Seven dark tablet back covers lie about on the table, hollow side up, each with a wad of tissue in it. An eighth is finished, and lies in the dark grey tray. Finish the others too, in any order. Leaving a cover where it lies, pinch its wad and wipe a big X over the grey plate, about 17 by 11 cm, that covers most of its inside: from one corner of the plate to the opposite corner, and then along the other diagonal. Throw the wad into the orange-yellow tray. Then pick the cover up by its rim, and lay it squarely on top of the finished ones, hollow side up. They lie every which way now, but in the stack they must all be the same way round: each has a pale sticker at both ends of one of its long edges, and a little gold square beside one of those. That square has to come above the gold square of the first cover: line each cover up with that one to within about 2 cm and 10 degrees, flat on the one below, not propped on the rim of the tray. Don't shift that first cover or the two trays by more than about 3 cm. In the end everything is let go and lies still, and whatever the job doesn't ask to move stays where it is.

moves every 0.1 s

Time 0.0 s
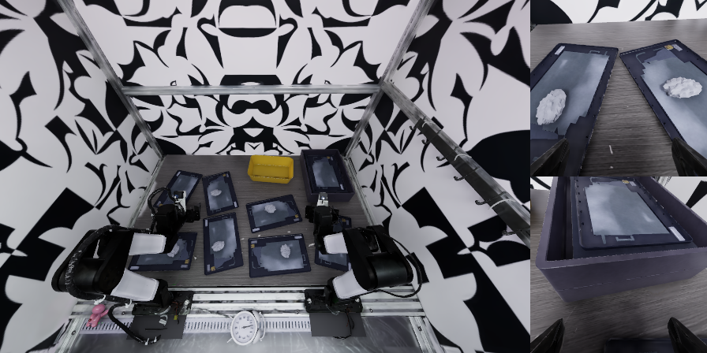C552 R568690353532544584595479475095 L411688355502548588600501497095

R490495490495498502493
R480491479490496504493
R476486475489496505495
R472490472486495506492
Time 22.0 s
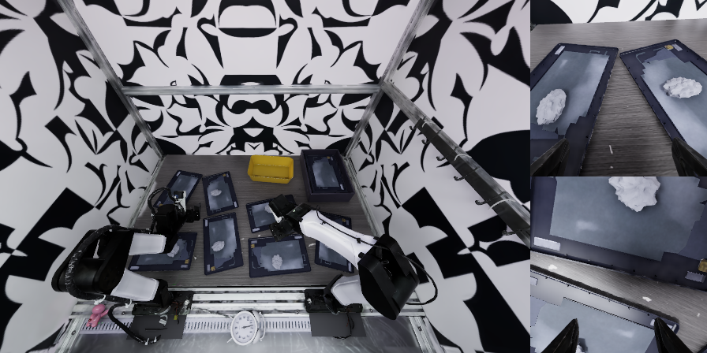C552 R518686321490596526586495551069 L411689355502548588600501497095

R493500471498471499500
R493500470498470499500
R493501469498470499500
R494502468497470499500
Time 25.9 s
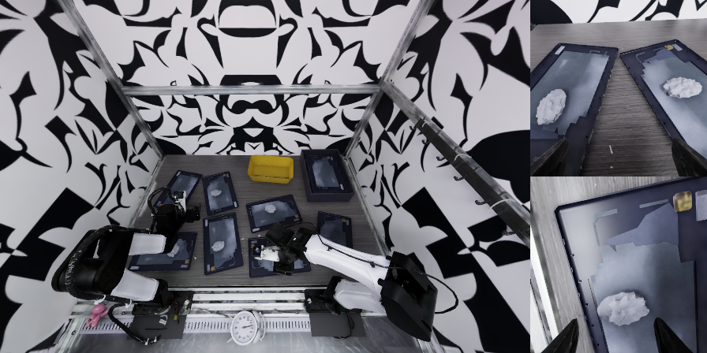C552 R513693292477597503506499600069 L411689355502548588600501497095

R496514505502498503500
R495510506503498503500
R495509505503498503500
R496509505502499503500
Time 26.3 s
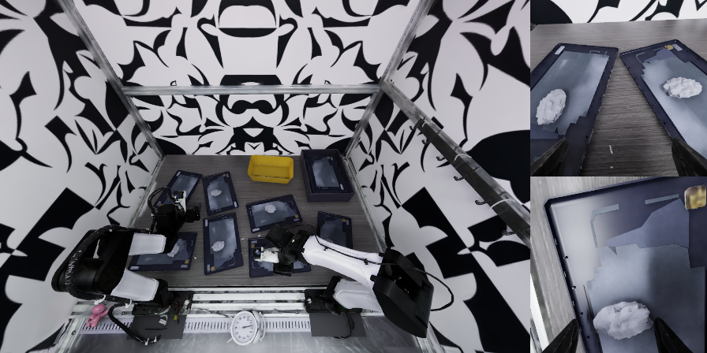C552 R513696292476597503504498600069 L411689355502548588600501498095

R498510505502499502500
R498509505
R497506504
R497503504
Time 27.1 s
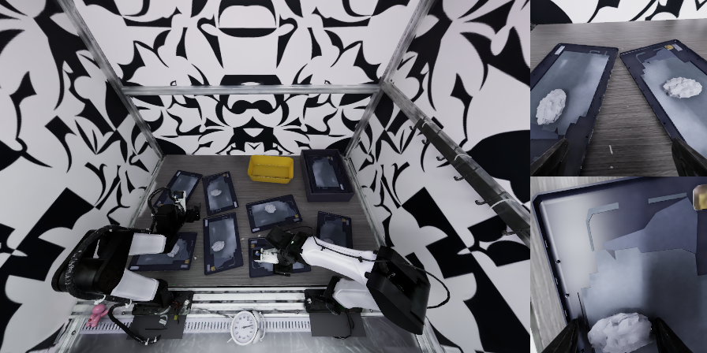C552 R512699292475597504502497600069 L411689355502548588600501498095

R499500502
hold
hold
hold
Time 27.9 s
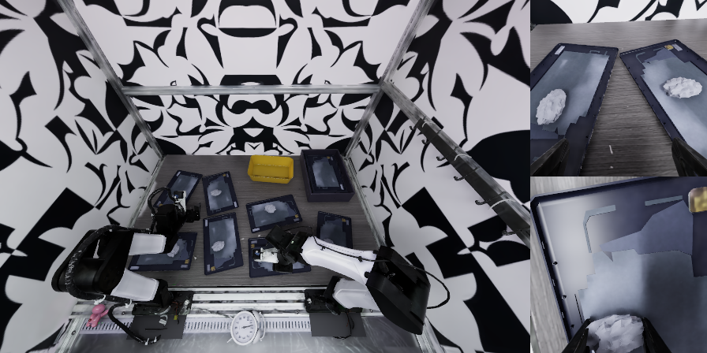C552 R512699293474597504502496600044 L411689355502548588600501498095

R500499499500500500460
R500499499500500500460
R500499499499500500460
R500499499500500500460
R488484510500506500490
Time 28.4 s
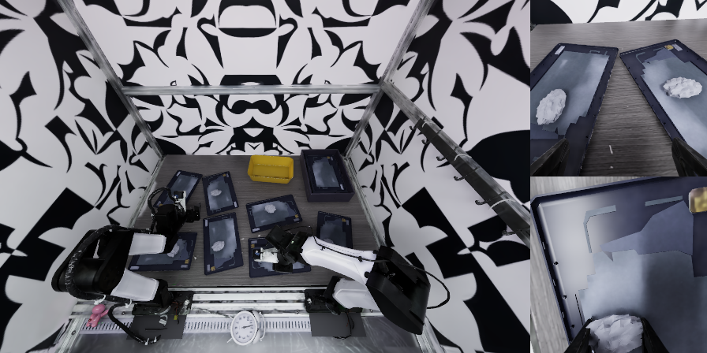C552 R512699293475597504502496600043 L411689355502548588600501498095

R475469522500512500490
R464472532500516500490
R461484536501519500490
R477500524500515498490
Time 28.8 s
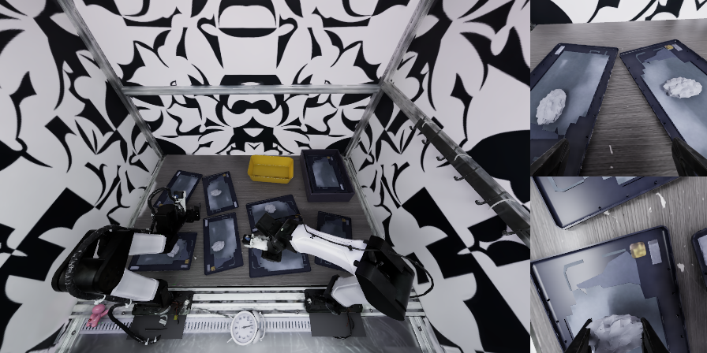C552 R502692302474596507516497599043 L411689355502548588600501498095

R479508522500515497490
R472506527502516499490
R469503528503514501490
R476502521504516502490
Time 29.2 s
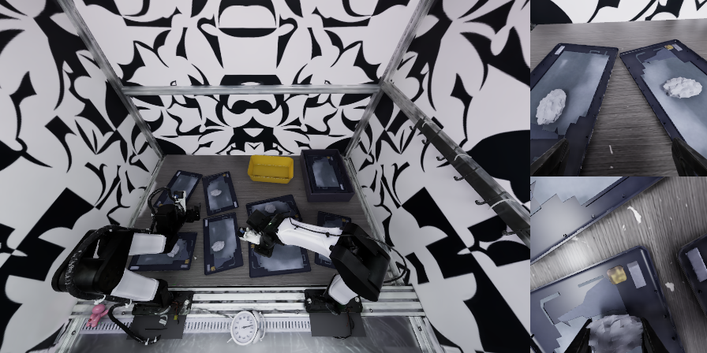C552 R497696307478597508529499596043 L411689355502548588600501498095

R486503513504517502490
R491504509504519501490
R493506508504521501490
R495510506503516500490
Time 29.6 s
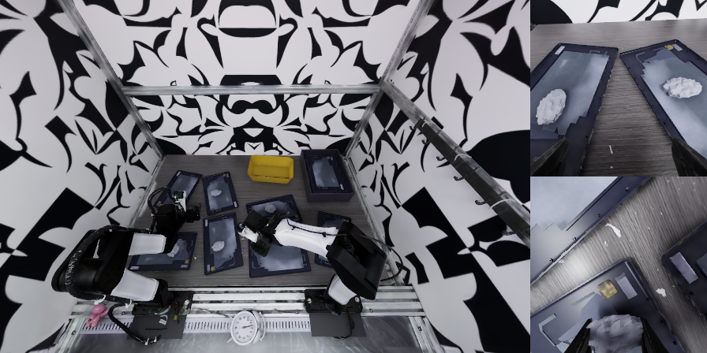C552 R495697308479597513544498590043 L411689355502548588600501498095

R497512504502511500490
R502512505502506500490
R507511505502504500490
R520508500503502500490
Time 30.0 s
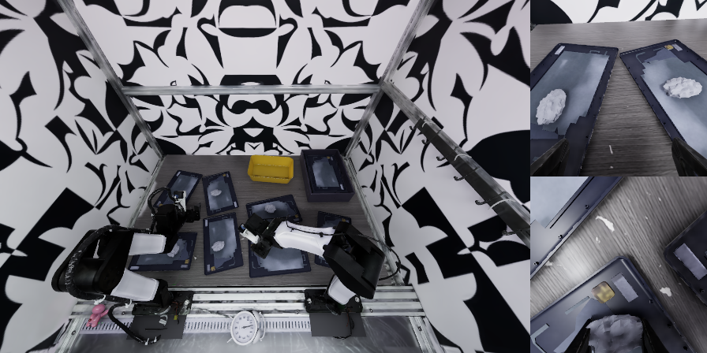C552 R495700308479597514548498587043 L411689355501548588600501498095

R530505493503502500490
R531505493
R539506487500501495490
R542506485499500495490
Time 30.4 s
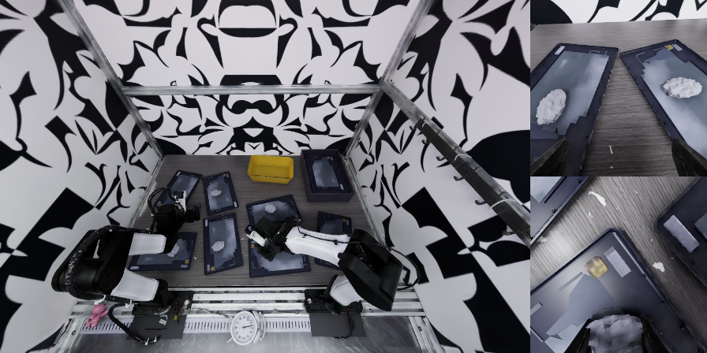C552 R502699306474595517550498587043 L411689355501548588600501498095

R547506482499500494490
R551506479499500494490
R550507478498500494490
R548507478498500495490
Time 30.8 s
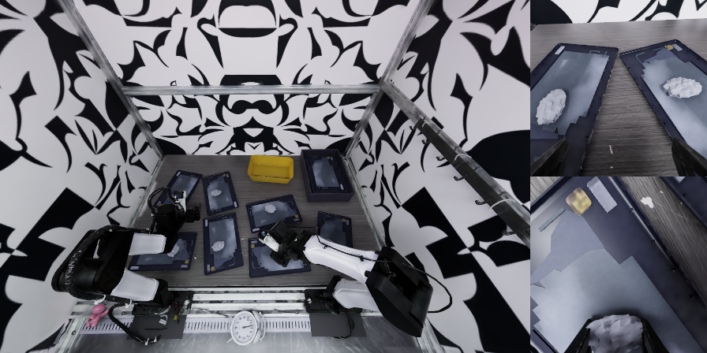C552 R515699301475595519551496586043 L411689355501548588600501498095

R548506477498499494490
R549507476497499494490
R547507476497498494490
R547507475496498495490
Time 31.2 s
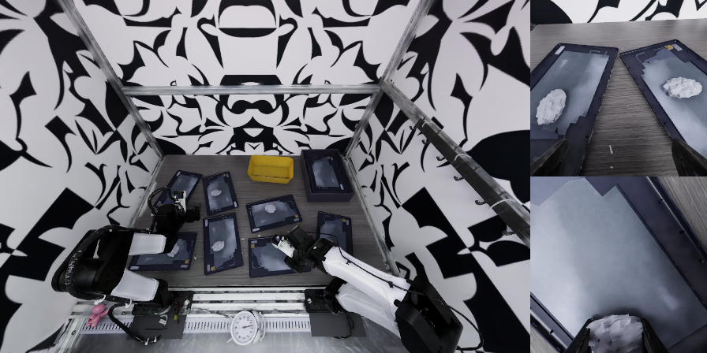C552 R528699297475595520552495585043 L411689355501548588600501498095

R547507473496497495490
R535495477496497495490
R521484482495496494490
R494481487495496496490
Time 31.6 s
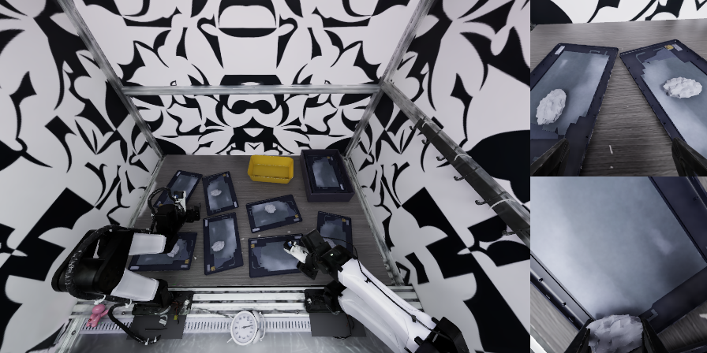C552 R538698292478595520553495585043 L411689355501548588600501498095

R474480494497497498490
R461483498
R459489502501504498490
R456492508503507500490
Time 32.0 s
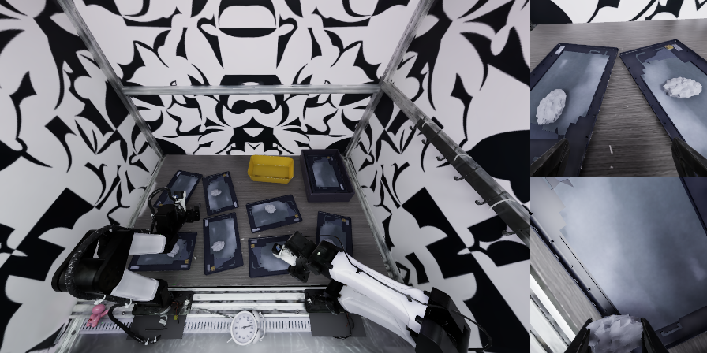C552 R527694287480597511544499590043 L411688355501548588600501498095

R454493512505508502490
R450493514505508503490
R446491514506507504490
R446491513506506505490
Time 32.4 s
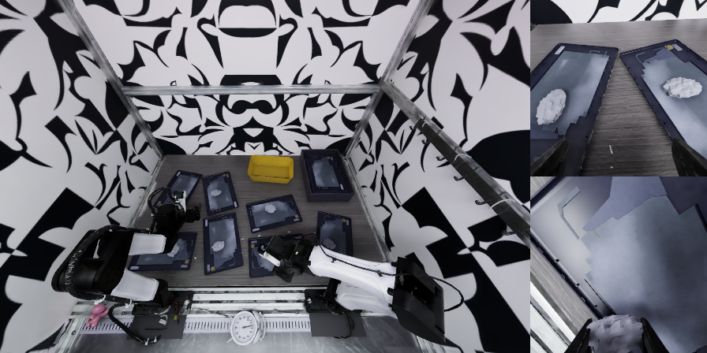C552 R516695287483598510546498589043 L411688355501548588600501498095

R446495511506506505490
R447498510506506505490
R446500509505505504490
R460500510505504504490
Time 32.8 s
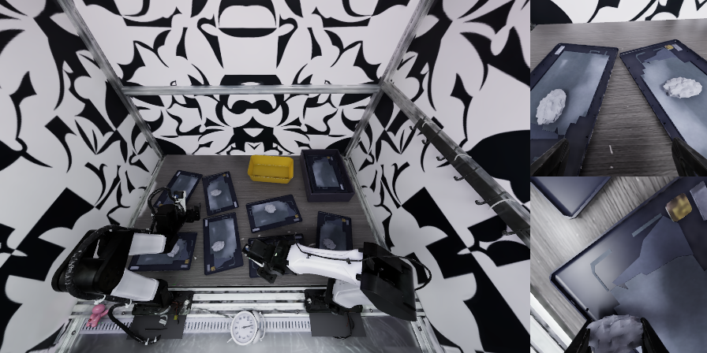C552 R503697287483598511547498588043 L411688355501548588600501498095

R473500510505504505490
R485501509505503504490
R489503508504502503490
R492506506504502502490
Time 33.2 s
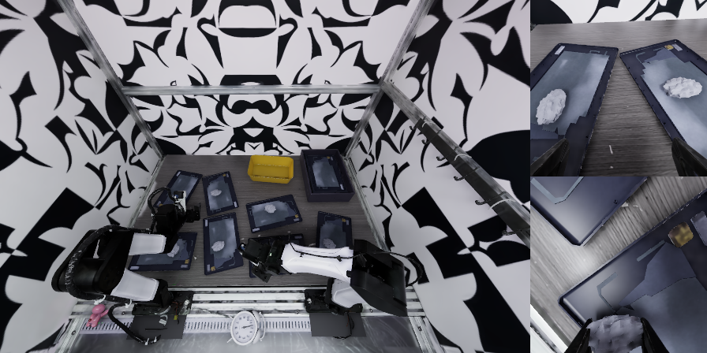C552 R497697288481597513549498587043 L411688355501548588600501498095

R494508505503502501490
R501509503503502501490
R506510502503501501490
R518507510503501501490
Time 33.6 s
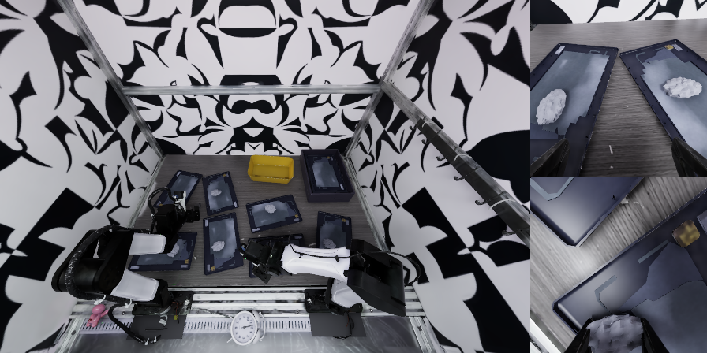C552 R498700288479597514549498587043 L411688355501548588600501498095

R529505519503501500490
R528505517
R536506521503501495490
R539506521503499495490
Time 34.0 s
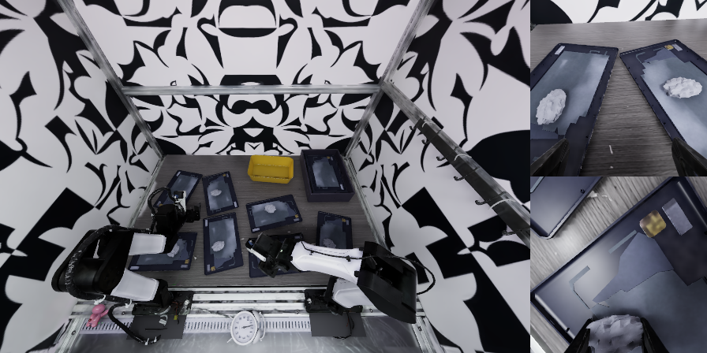C552 R503699293474596514551501586043 L411688355501548588600501498095

R543506523503499494490
R547506524503498493490
R547506522502497493490
R545506519501497493490
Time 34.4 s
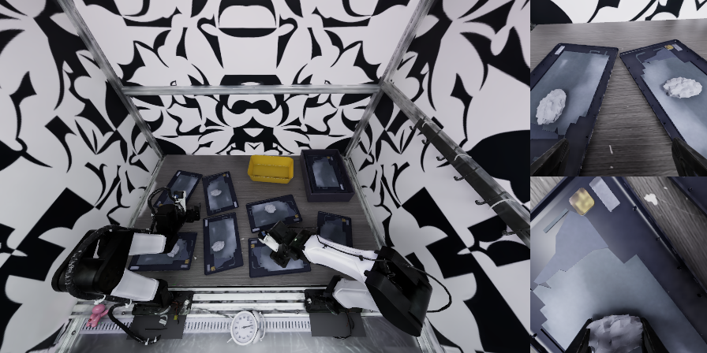C552 R514699302474595516553500585043 L411688355501548588600501498095

R546506518501496493490
R545506518501495494490
R543506516500495494490
R543506516500495493490
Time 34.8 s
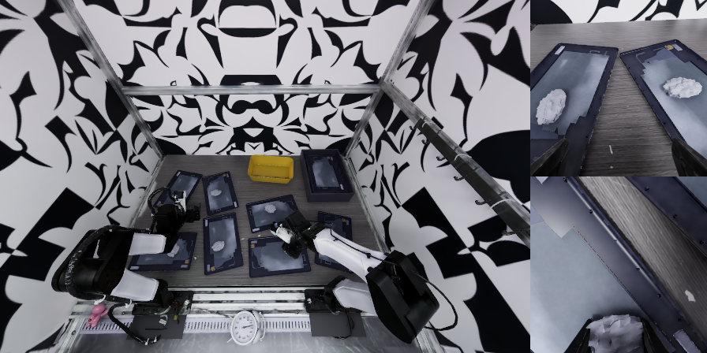C552 R526699309474595517553500585043 L411688355501548588600501498095

R542506515500495493490
R533506511500495493490
R523482506500496493490
R515457502500497492490
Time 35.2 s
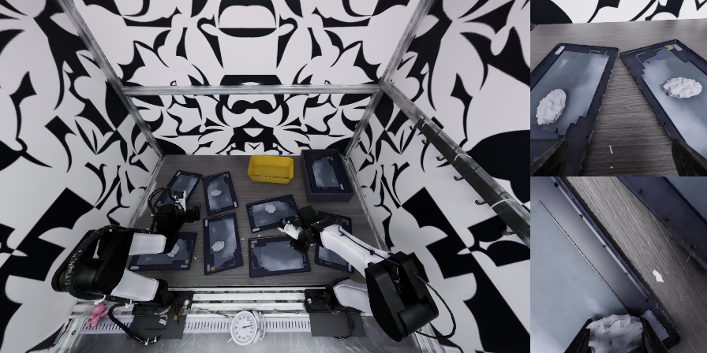C552 R533698312475596515551500586043 L411688355501548588600501498095

R511459501500498493490
R507470501501499496490
R508492495498499496490
R508501494497500496490
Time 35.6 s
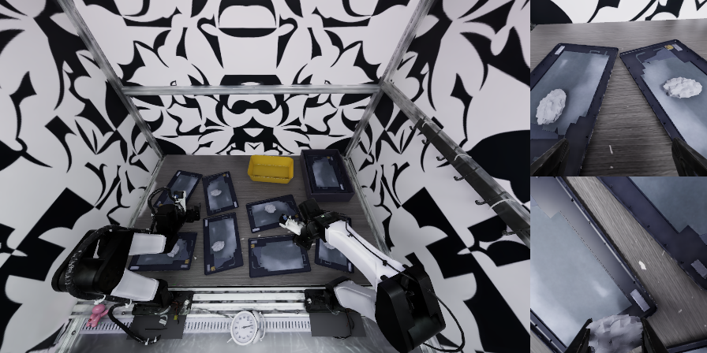C552 R534689313477596516550498587043 L411688355501548588600501498095

R505500499499500497490
R504499501
R503499502
R502498503
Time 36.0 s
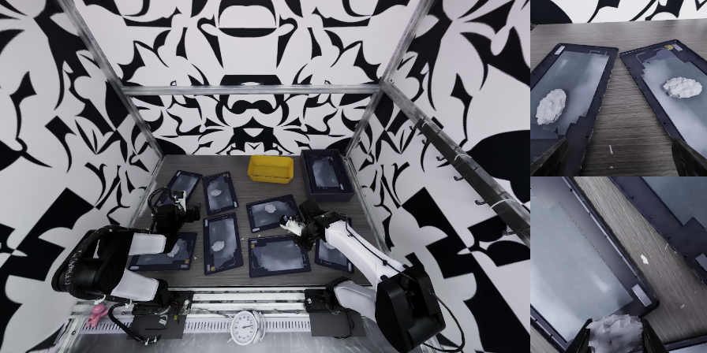C552 R535689312479597515549498587043 L411688355501548588600501498095

R500498503
R499498503
R499498503
R499499502
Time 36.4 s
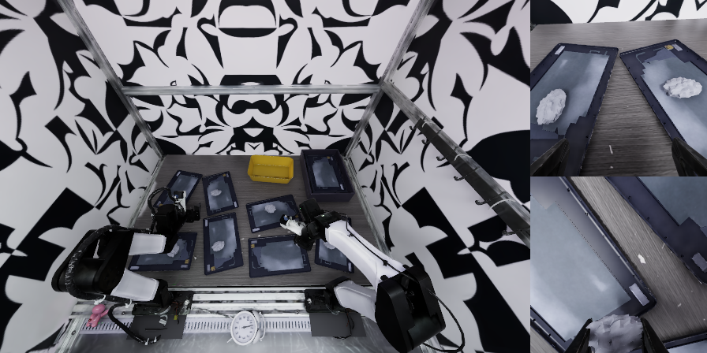C552 R536689312479597516550497587043 L411688355501548588600501498095

hold
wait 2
R499478502
R499456503
R497455517502501502490
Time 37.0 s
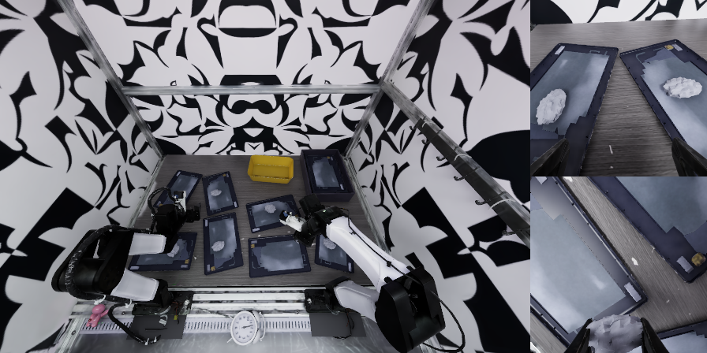C552 R534681316478596518550495587043 L411688355501548588600501498095

R497468525502502504490
R498487525499503504490
R495498529498502506490
R491497535501502507490
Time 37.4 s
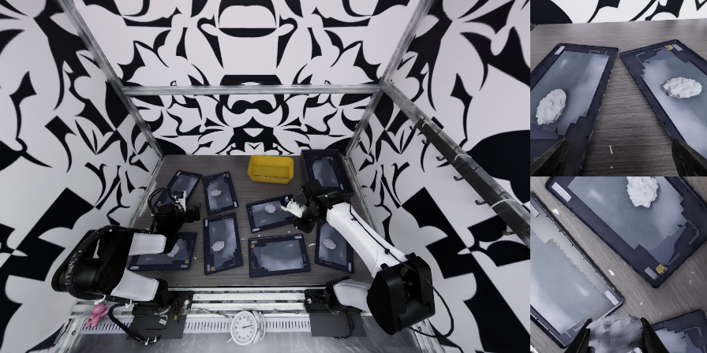C552 R535675326477595520554496584043 L411688355501548588600501498095

R489495541504501509490
R487493546506501510490
R486493548507501510490
R486492548507502510490
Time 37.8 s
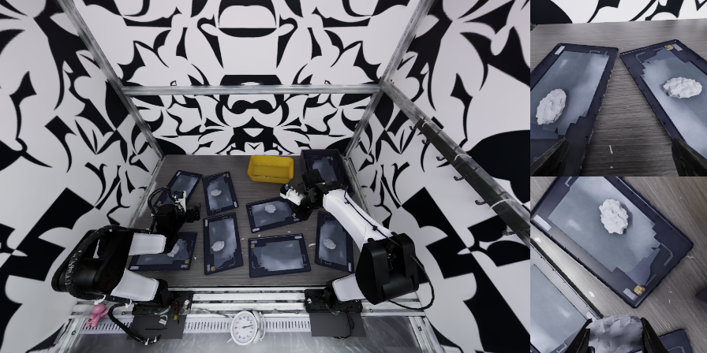C552 R533675339472593523556497583043 L411688355501548588600501498095

R485492548507502510490
R486491548507502510490
R486492548507502510490
R487492548507503511490
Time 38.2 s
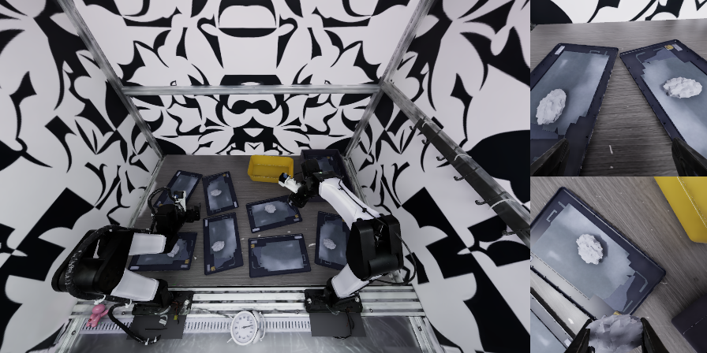C552 R530674353467590528558496581043 L411688355501548588600501498095

R487492549507503511490
R487491549507503511490
R486490550508503511490
R486490549508503511490
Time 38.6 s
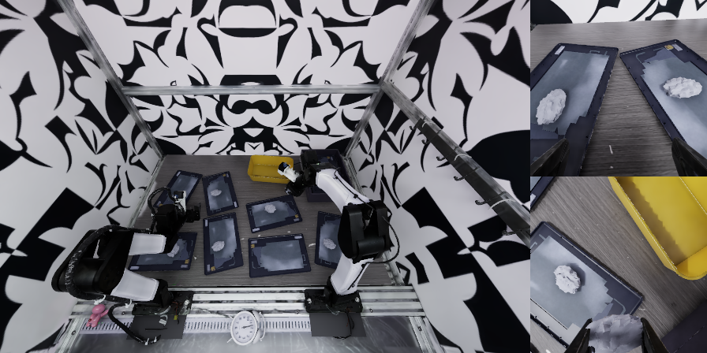C552 R528673368461586534561496579043 L411688355501548588600501498095

R487491548507503510490
R487490549507504510490
R487490549507504510490
R487490548507504511490
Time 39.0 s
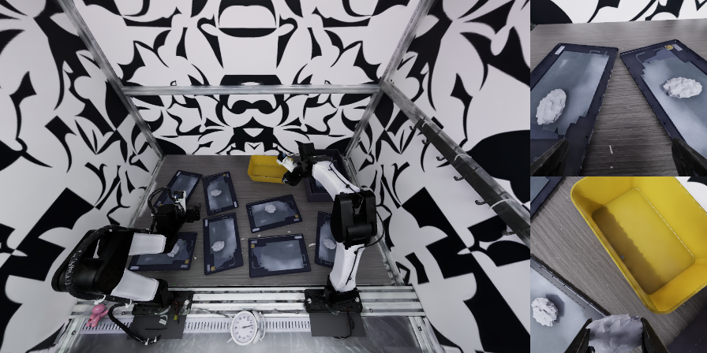C552 R525673383458581540564495577043 L411688355501548588600501498095

R487490549507503511490
R488491549507503511490
R488490549508503510490
R488496547508503510490
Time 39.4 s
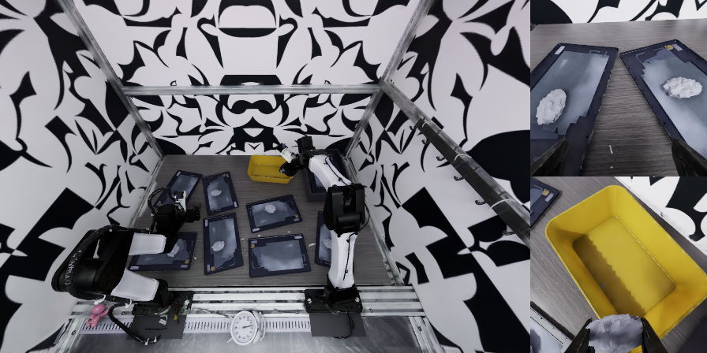C552 R522672397454576546567495574043 L411688355501548588600501498095

R488501547508503510490
R489505545507503510490
R491502531505502508520
R494497518504501506520
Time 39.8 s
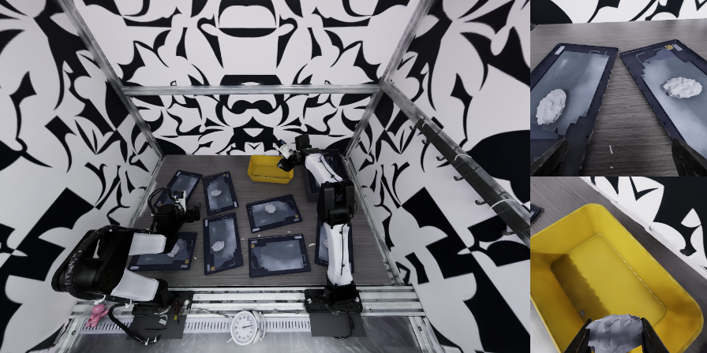C552 R521676408452572550569497572052 L411688355501548588600501498095

R495490508504500505518
R494487507505500505500
R495488507504500504500
R495489507504500504500
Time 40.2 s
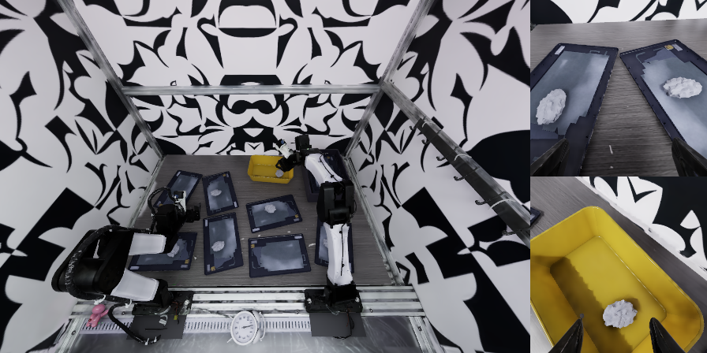C552 R520676409451571551570497572061 L411688355501548588600501498095

R496492490502497502500
R498497474501494500500
R500502458498491498500
R500492465500492498500
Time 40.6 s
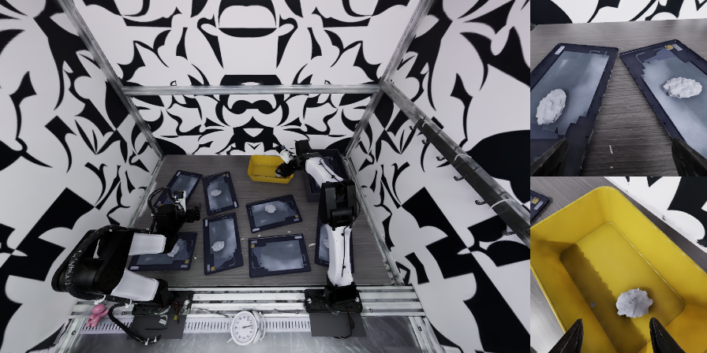C552 R520681402449573545567501574061 L411688355501548588600501498095

R499482467504491498500
R500483462504490497500
R500490452501489496500
R499491464501491497500
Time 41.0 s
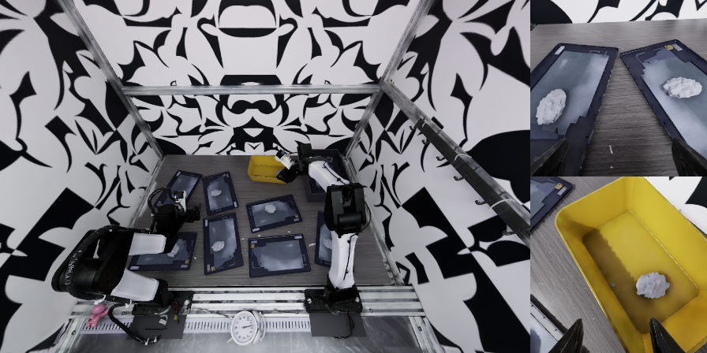C552 R520679391447574542561499579061 L411688355501548588600501498095

R499494463501490496496
R499498457500490496500
R499501447498488495500
R499497458499490496500
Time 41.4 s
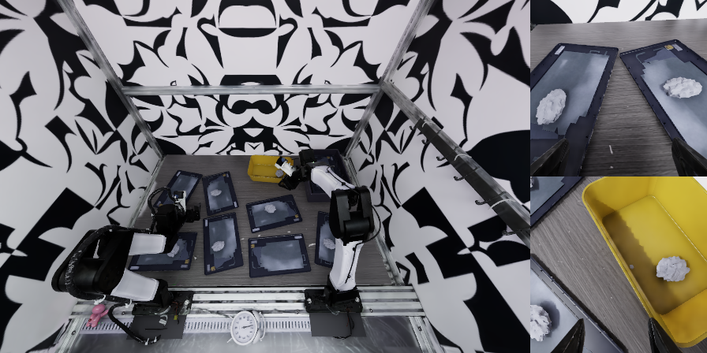C552 R522679381447576537555498583058 L411688355501548588600501498095

R499496459500490496494
R498500453498490496494
R498505443497488495500
R497502455497490496500
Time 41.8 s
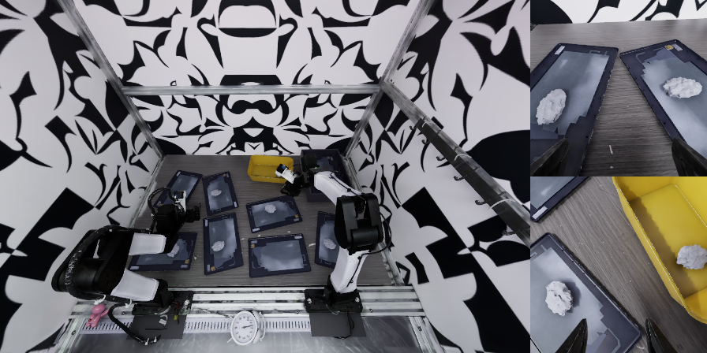C552 R523680372447578534550497586053 L411688355501548588600501498095

R496502454498489496494
R497504451497489495494
R498508441496488494500
R498505452496490495500
